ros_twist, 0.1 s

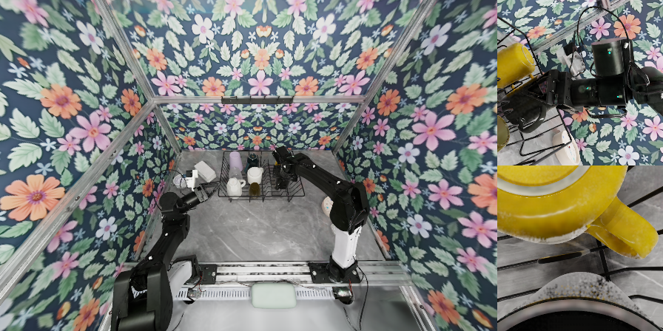R 436 -136 117, 41 -12 -90, -23 -97 2, 82. L 293 197 252, 56 -83 5, -42 -23 88, 94. Camera -48 64 801, 63 0 -77, -1 -100 0

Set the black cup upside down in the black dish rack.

right_twist: {linear: {x: -0.001, y: 0.001, z: -0.026}, angular: {x: 0.06, y: 0.01, z: 0.00}}
right_gripper: {position: 0.041}
left_twist: {linear: {x: 0.000, y: 0.000, z: 0.000}, angular: {x: 0.00, y: 0.00, z: 0.00}}
left_gripper: {position: 0.095}
